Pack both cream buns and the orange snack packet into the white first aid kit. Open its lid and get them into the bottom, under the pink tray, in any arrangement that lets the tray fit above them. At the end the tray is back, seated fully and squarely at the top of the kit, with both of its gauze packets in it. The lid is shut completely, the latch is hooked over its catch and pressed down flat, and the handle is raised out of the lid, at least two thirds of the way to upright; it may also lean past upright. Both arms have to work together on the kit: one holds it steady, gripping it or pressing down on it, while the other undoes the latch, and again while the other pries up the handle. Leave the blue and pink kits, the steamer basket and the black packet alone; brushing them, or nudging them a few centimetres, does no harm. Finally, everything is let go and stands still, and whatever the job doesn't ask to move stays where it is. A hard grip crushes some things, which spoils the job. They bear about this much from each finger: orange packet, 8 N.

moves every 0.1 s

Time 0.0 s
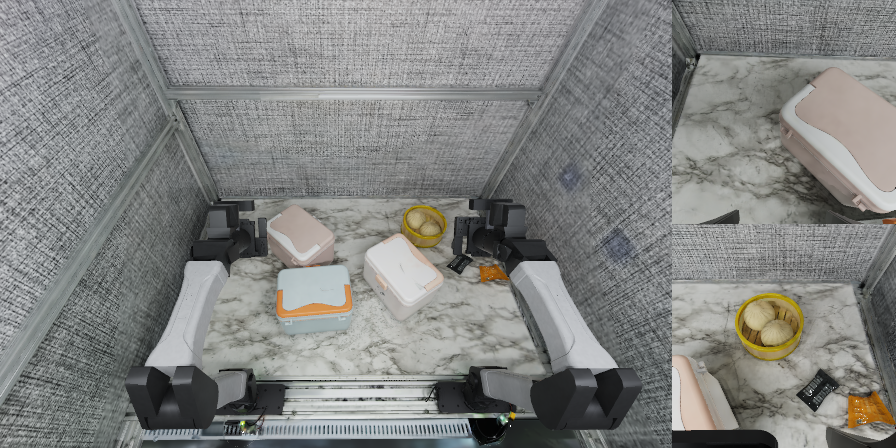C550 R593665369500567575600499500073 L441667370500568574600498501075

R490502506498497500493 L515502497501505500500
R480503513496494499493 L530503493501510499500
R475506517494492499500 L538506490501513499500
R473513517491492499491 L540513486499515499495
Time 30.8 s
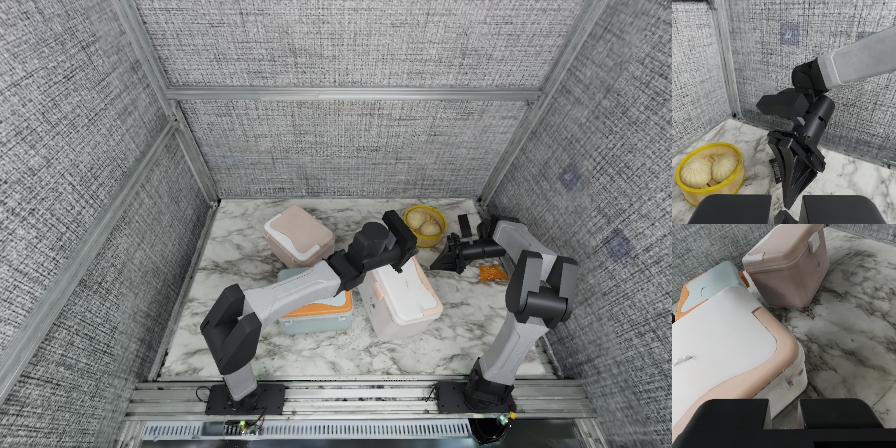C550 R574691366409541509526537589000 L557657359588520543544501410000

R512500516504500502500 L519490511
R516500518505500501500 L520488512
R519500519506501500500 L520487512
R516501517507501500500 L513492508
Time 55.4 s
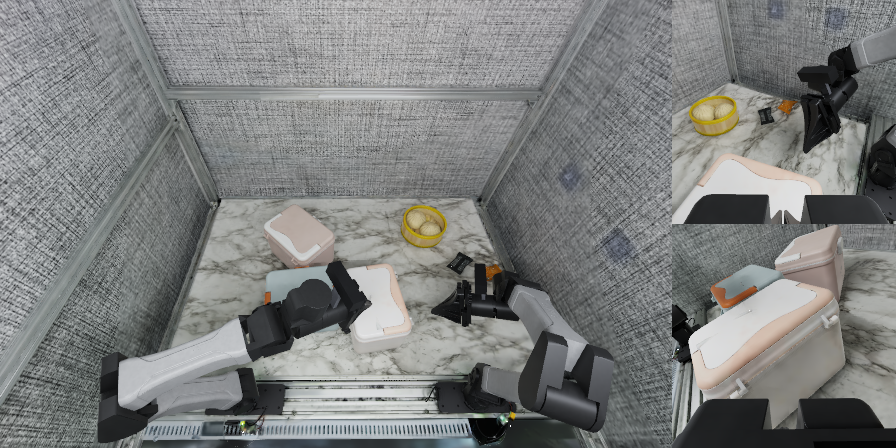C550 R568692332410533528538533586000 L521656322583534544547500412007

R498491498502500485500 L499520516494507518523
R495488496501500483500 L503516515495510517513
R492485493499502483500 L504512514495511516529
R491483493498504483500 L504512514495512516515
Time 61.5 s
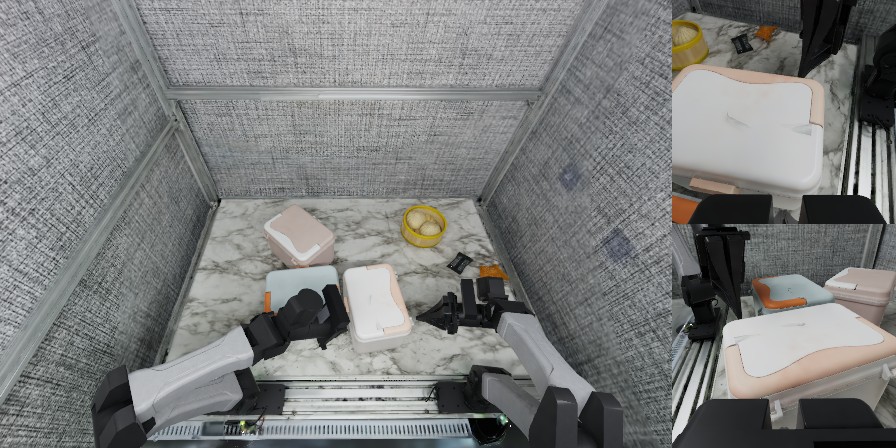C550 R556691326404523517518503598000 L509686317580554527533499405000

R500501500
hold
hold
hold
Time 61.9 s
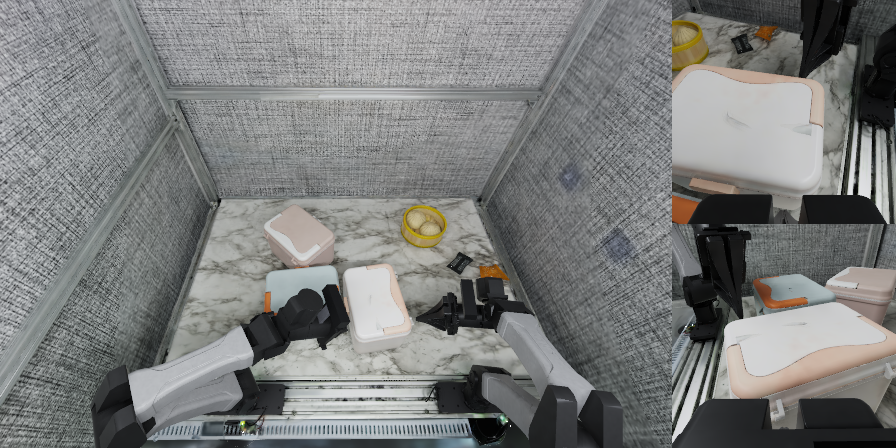C550 R556691326404523516518503598000 L509686317580554527533499405000

R495500500 L503503501
R491500499 L506506502
R489500494496501500500 L507508502
R491503492490502500500 L506508501
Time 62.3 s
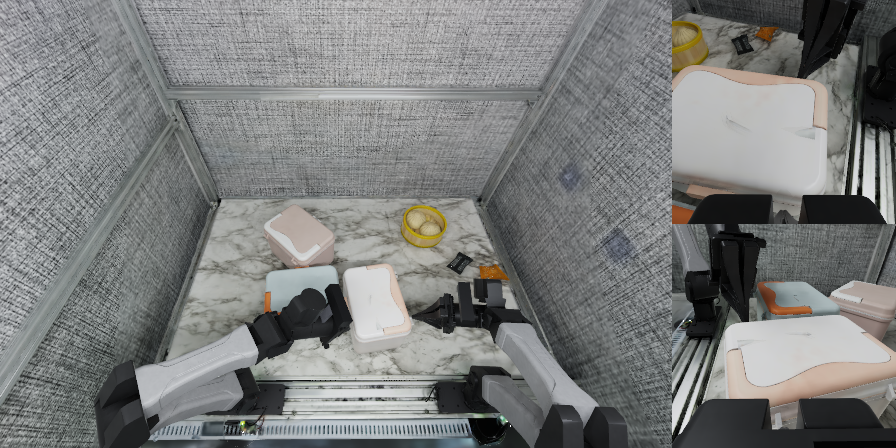C550 R553690326403521515514493599000 L510688318580554527533499405000

R496505494489504499500 L504504500
R500505497490504498500 L502502499
R500504499493504498500 L504500499
R499503500496503498500 L506501499
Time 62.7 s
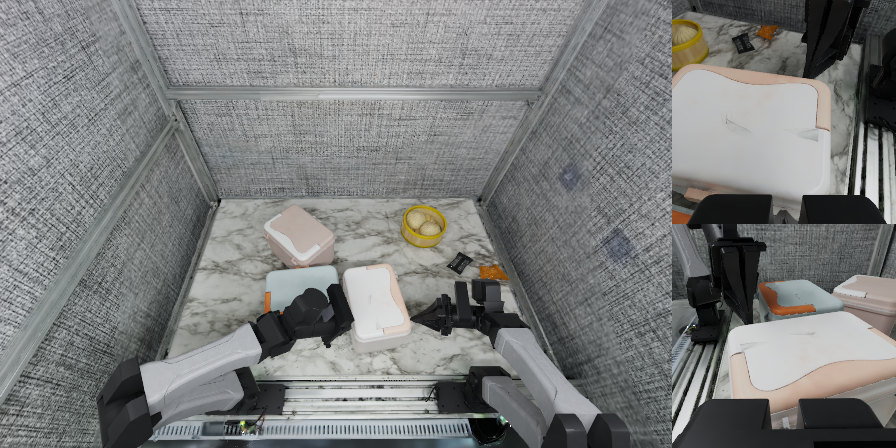C550 R551691325403521515515499599000 L511689319579554527533499406000

R500503500496503498500 L508501499
R501503500496503498500 L510500498
R501503500497503498500 L508499498
R501503499497502499500 L508499498
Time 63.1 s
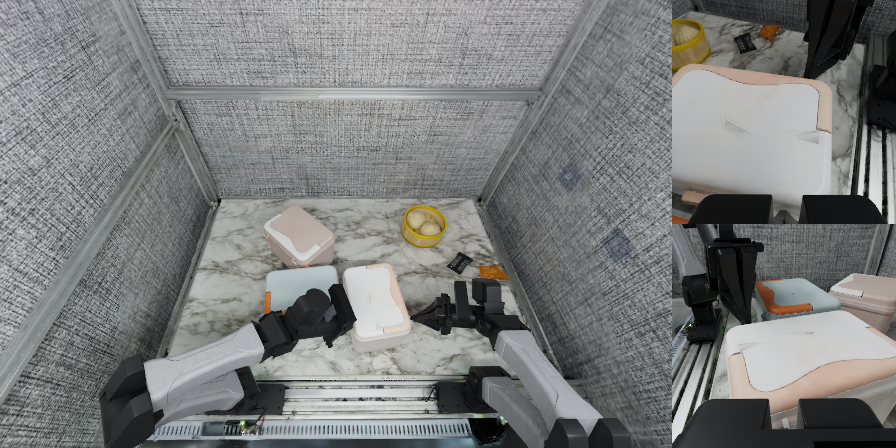C550 R551691326404522517517499599000 L512689319579554529534500406000

R500503498496501499500 L507499498
R499503497496501500500 L506499497
R499503497496501500500 L506499497
R499504497496501500500 L506499497
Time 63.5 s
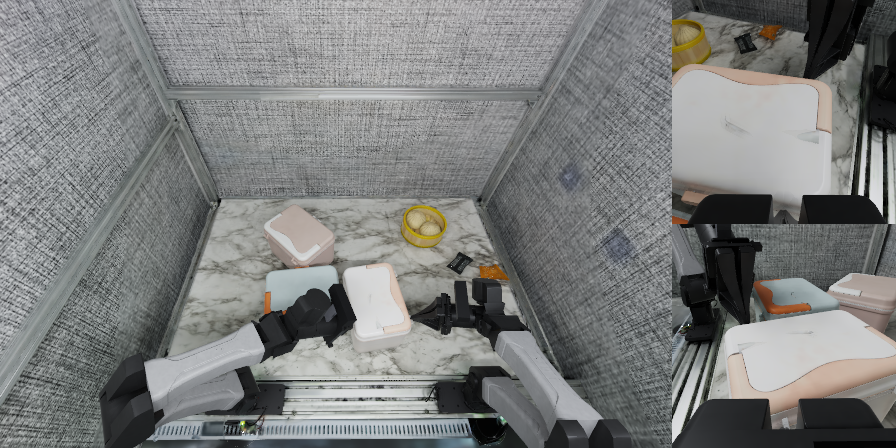C550 R552691326404522517518499598000 L512689319579554529534500406000

R499503497496500500500 L506499497
R499503496496500500500 L506499497
R499503496496500499500 L507498497
R499503496497500500500 L507498497
R499503497496500500500 L508495496
R499503496496500500500 L508492495
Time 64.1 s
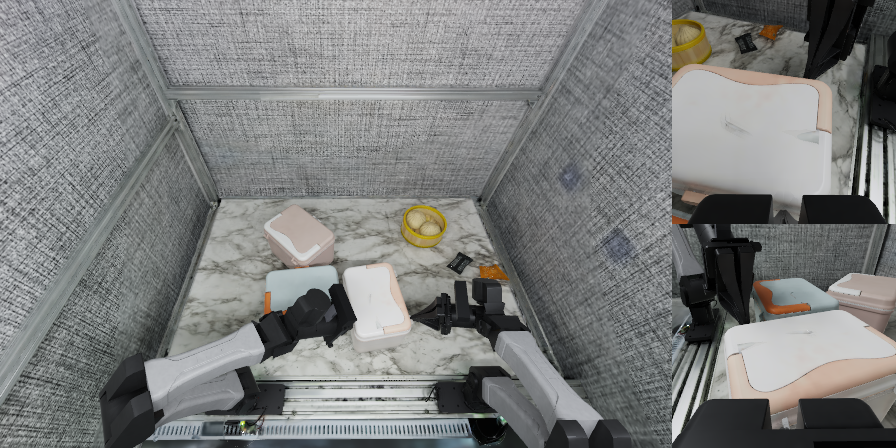C550 R552691326404522517518499598000 L512689319579555529534500406000

R499503496496500500500 L509487494
R499503496497500500500 L510483494
R499503496496500500500 L512477493
R499503496496500499500 L514471492500502497500
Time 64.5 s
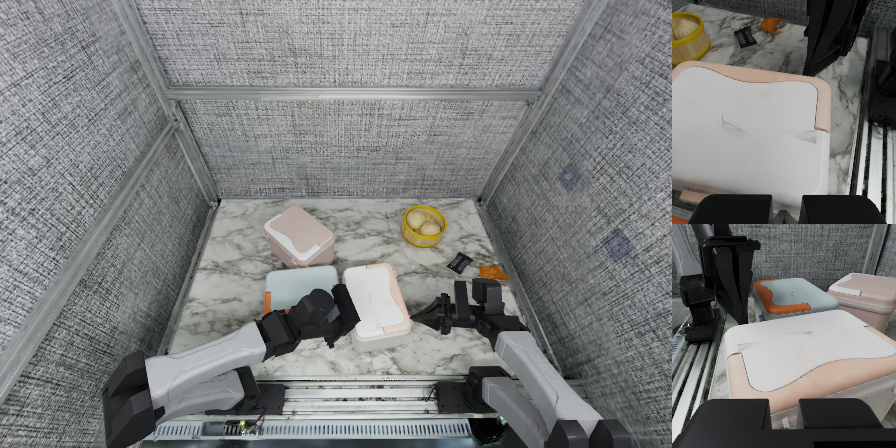C550 R551691326404522517517499598000 L512689318576558529535501406000

R500503497496500500500 L516465493501501494500
R500503498497500500500 L518461495503500491500
R500502498 L520456496503500488500
R500501498 L522449496504500486500
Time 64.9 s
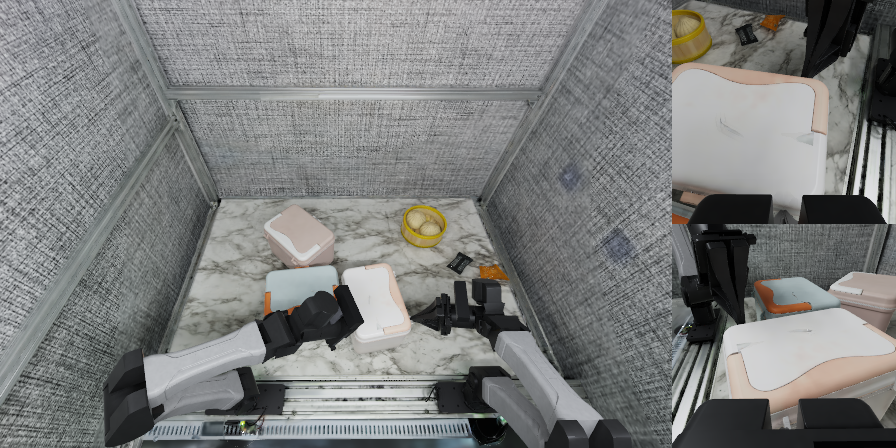C550 R551691326404523517517500598000 L513688317574560531537502407000

R500501498 L526442496505500483500
R500501498 L529435497505500481500
R499501498 L532430498506501479500
R498501497 L531434498505502480500
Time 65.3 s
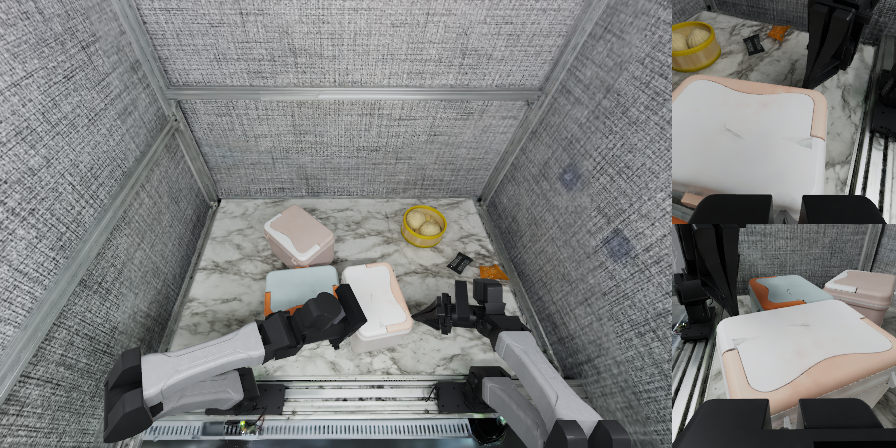C550 R553691327405524520520499598000 L515683318575556535540504409000

R497500494498498501500 L532434497505502480500
R495498492497497502500 L533437496504503480500
R495496492498496503500 L535440494504503481500
R496493494499495504500 L534448494502503484500
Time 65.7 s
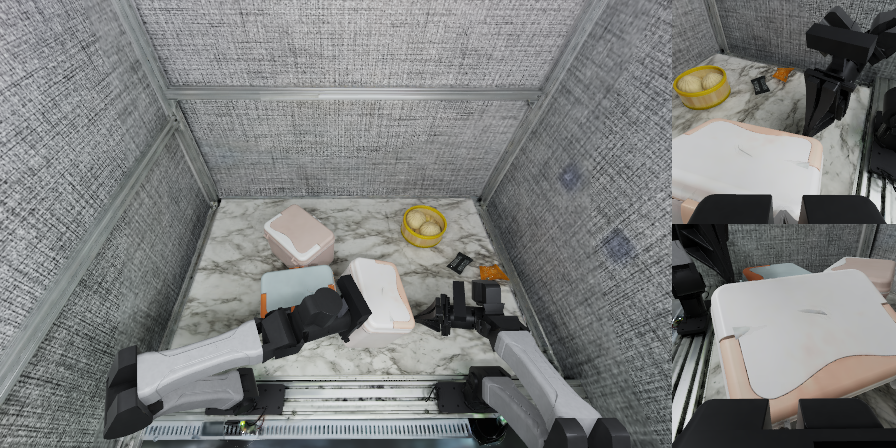C550 R553694326406528520522503598000 L522670320581542540543504410000

R498491496501496505500 L532456494502503486500
R499487499504496505500 L531459496501502487500
R502484503506497505500 L530462497501501489500
R508487508506499502500 L527467501501500493500
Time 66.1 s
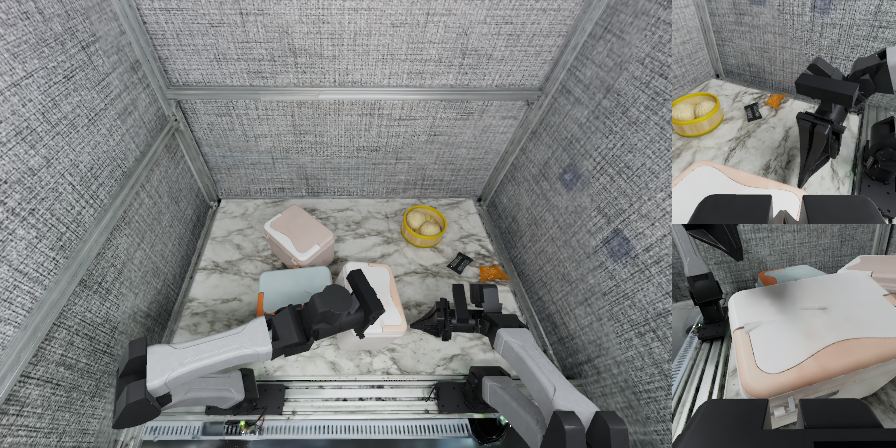C550 R552694322404524513516511598000 L531662320586534539541501409000

R513488515509501500500 L527470503501500495500
R516489518512501499500 L528470505501500495500
R517491518513501498500 L529471505500500496500
R513491520516500497500 L521476502500501496500
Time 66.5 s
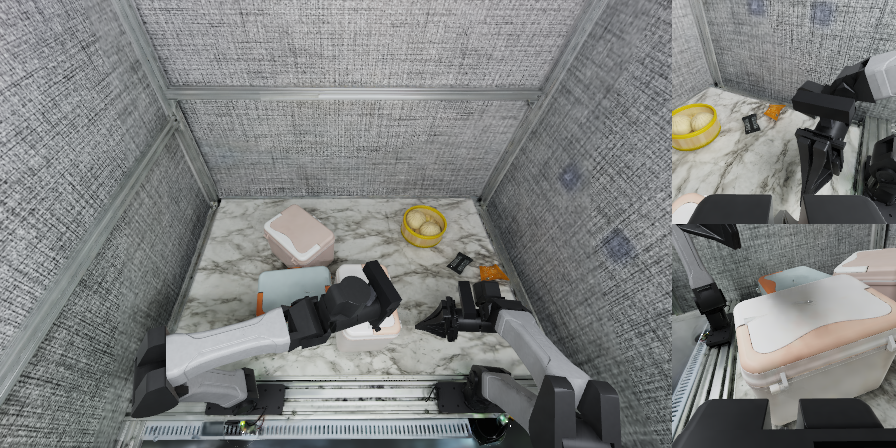C550 R555693321403522513517516597000 L539657322586532540542501409000

R509492520518500496500 L512480499500501496500
R512493517514500497500 L504475500500501497500
R517494514509501497500 L503466502500501497500
R518495518512501497500 L504458502501501496500
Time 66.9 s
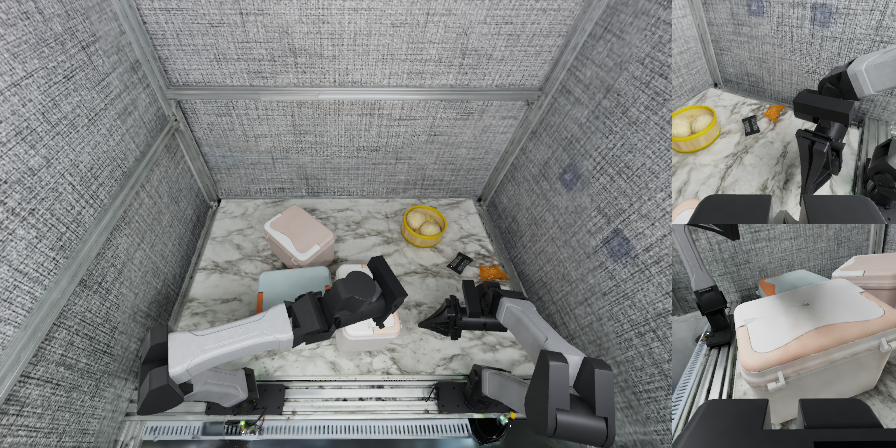C550 R558692322403521513516517597000 L540653323585533540542501409000

R517496520517500495500 L505456501501501495500
R513497517516500495500 L504466501501501496500
R510498514513500495500 L504475501501501497500
R508498512510500495500 L488484498
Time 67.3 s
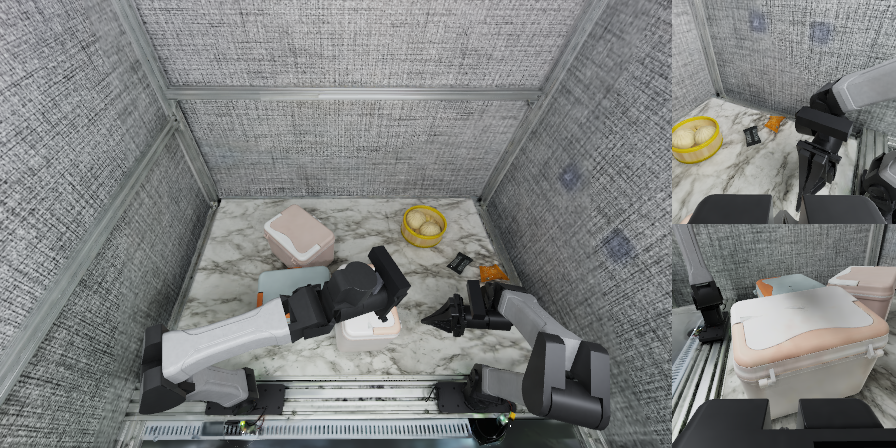C550 R559692324403520514516507598000 L541647323586532540542501409000

R508498510507500496500 L473486495
R508498509505501496500 L461489492500501497500
R508498509505501496500 L455493489501502496500
R506499507504500496500 L459499489501502497500
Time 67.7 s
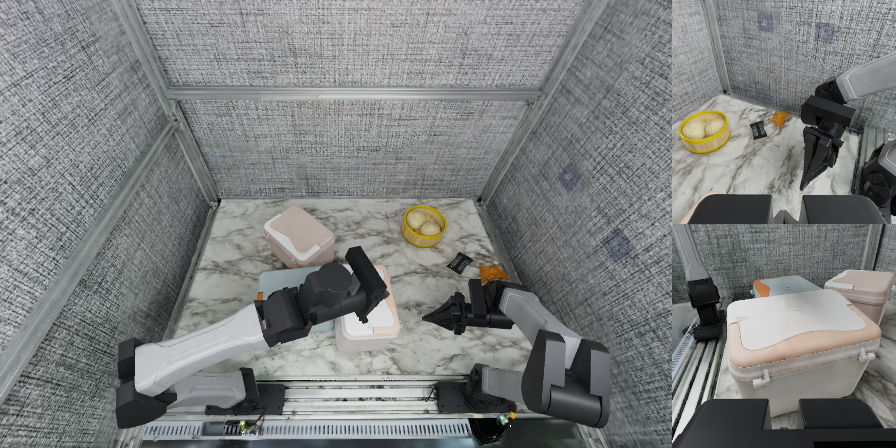C550 R561691326403521516517503599000 L529646322586530542544500410000

R504501503502500497500 L474501491500503499500
R503502501 L481505493500503499500
R502502500 L484508493501503499500
L482509493501503499500
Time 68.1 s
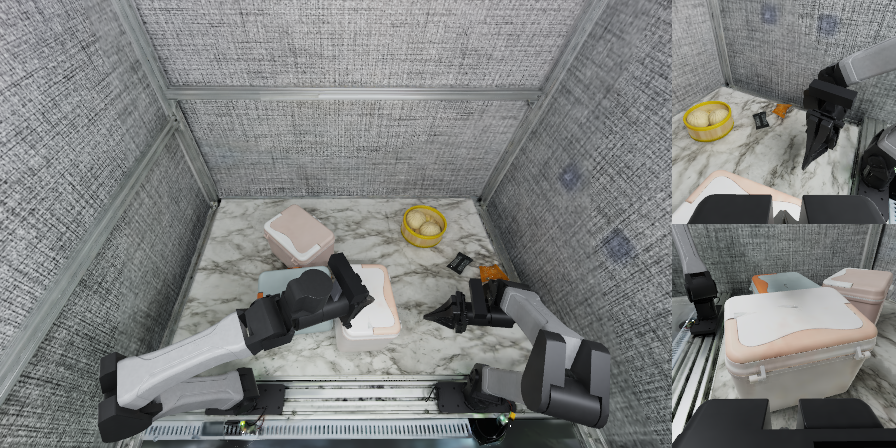C550 R561691327404523516517501599000 L522650321586532541543499410000

L485503494502503498500
L488500495502503498500
L490500494502503498500
L491500495501503499500
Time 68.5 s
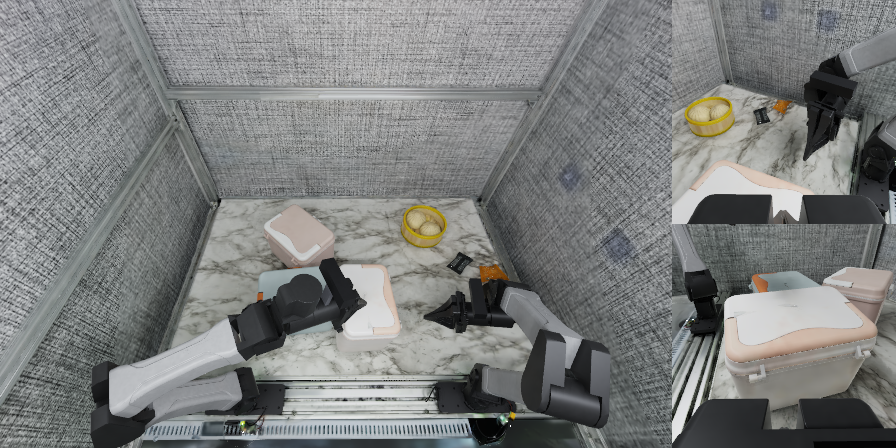C550 R562691327404523516517501599000 L518653320586531541543499410000

L491499495501502499500
L492499495502502498500
L491501495502502499500
L493499496
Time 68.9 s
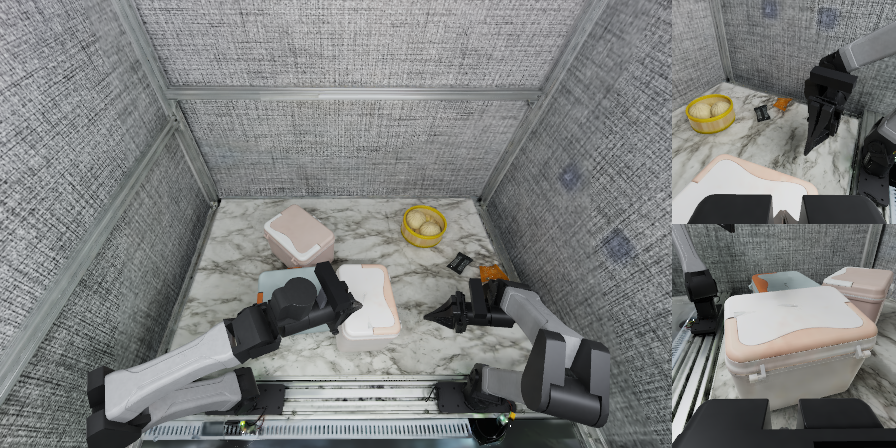C550 R562691327404523516517502599000 L516654320586531541543499410000

L496496497
L497495496501502499500
L498495497
L498495497
L498495497
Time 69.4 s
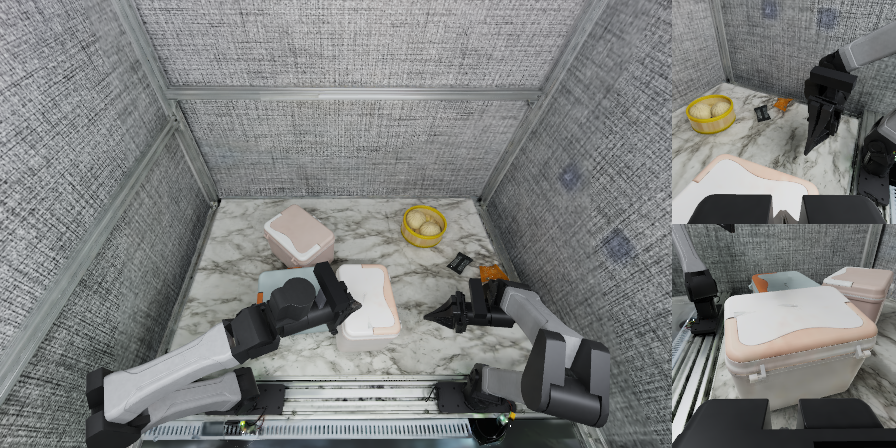C550 R562691327404523516517502599000 L516654319586531541543500410000

L498495497
L498497498
L499498499
hold
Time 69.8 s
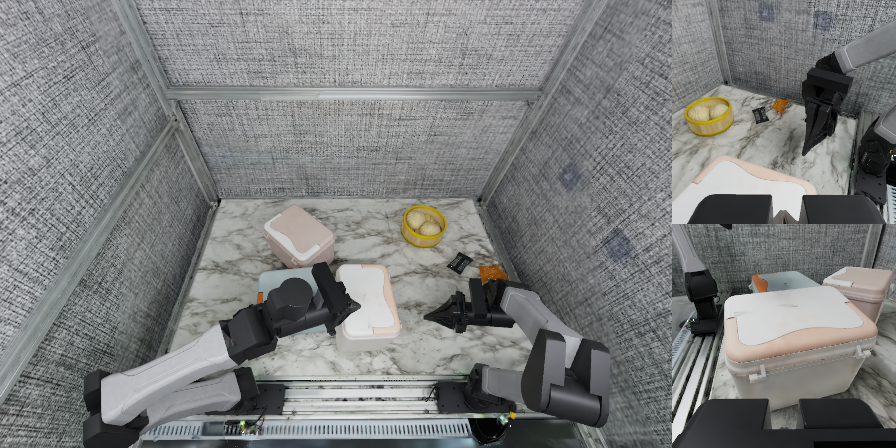C550 R562691327404523516517502599000 L515653319587530540542500409000

hold
hold
R492499498 L495513499499501502500
R485499497 L489527498498503504500
R478499489495500501500 L485539497498504506500
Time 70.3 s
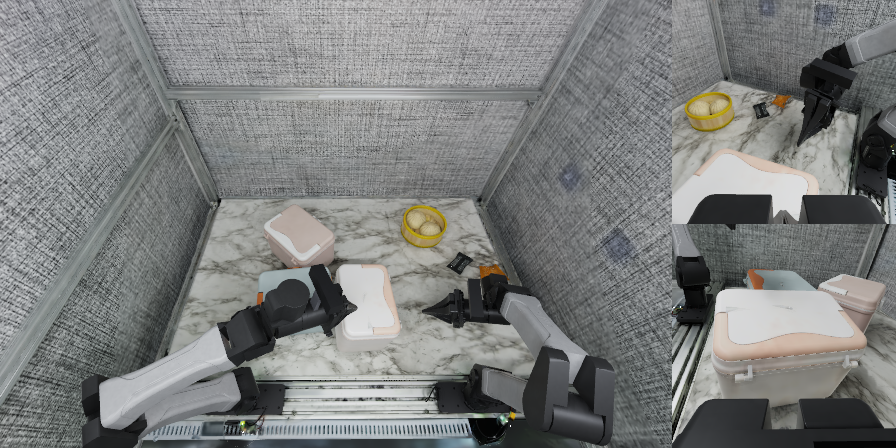C550 R560690331405524519516486598000 L513658319586532539541500409000

R481502480484501504500 L485544496497505507500
R488506479479502505500 L486543495497505507500
R494509484483502504500 L486540494498505506500
R495508488490500502500 L491538495498505505500
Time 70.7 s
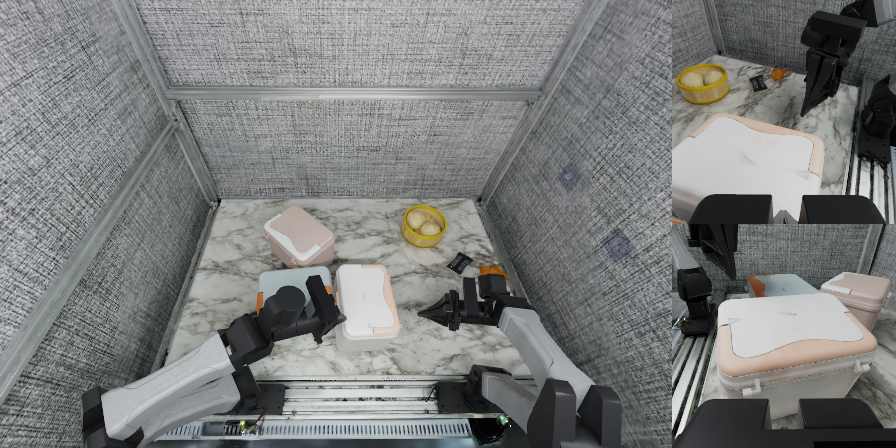C550 R557690328405524518518497598000 L507672318585540535538500408000

R495506489493499502500 L496534496498505505500
R496506491495499501500 L499530497498505504500
R497504493 L500526498499504504500
R498502496 L500522499499503503500
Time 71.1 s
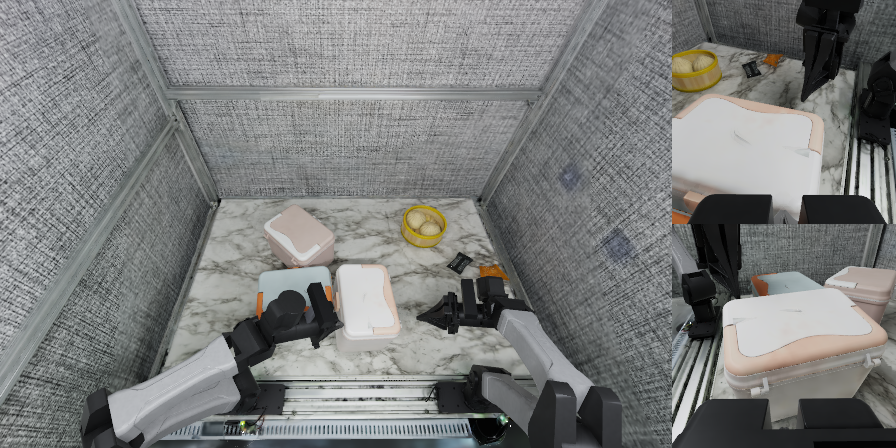C550 R556691326404524517518502598000 L506680317585543531535500406000

R499501498 L503519500499502503500
L504516500
L505516500
L504517500
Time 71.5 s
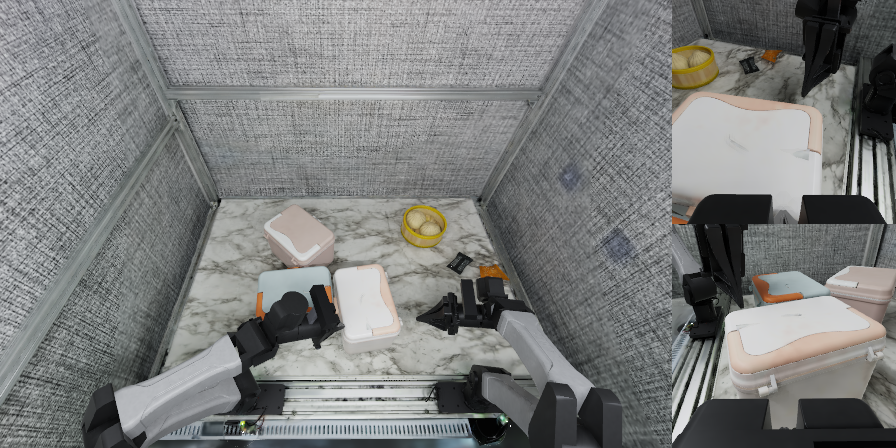C550 R556691326404524516518503598000 L507683318585544530534500406000

L504516500
L504517499
L503519498498500503500
L501519498497500504500
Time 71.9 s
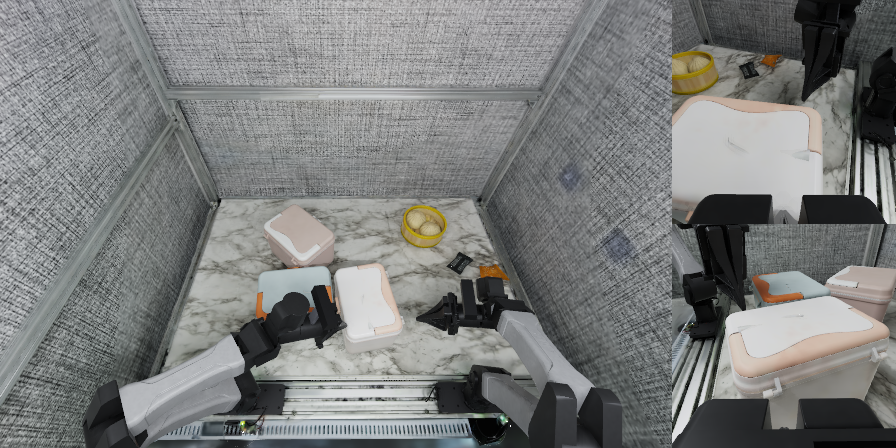C550 R556691326404524516518503598000 L508683318586541531533501406000

L500518497497500504500
L499518497497500504500
L499518497497499504500
L498518497497499505500
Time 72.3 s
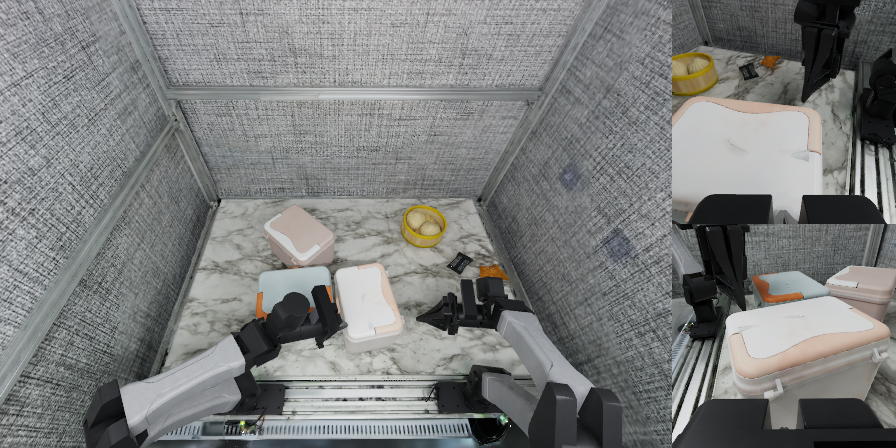C550 R556691326404524516518503598000 L509683318586541531533501406000

L498518497496499505500
L498516497497500504500
L498515496497500504500
L498515496497500504500
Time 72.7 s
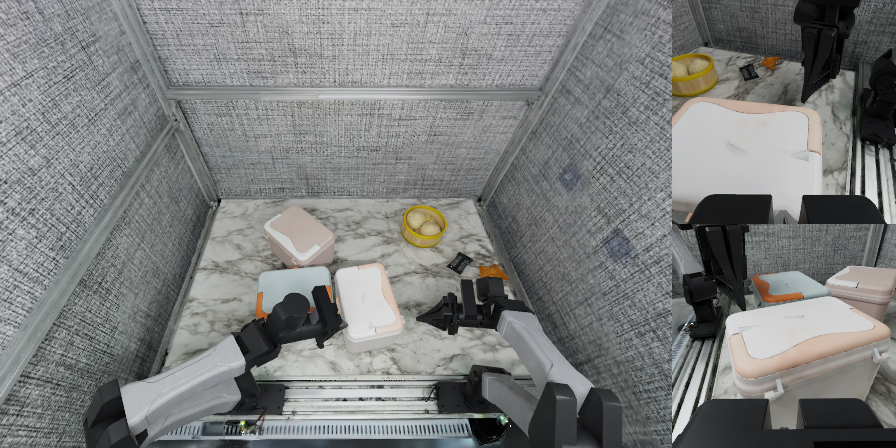C550 R556691326404524516518503598000 L509683318586540531533501406000

R493500502 L488511494497499504500
R487500503501498500500 L480508493497499504500
R485499497494499501500 L475507492497499503500
R488503495488501500500 L478505493497499502500
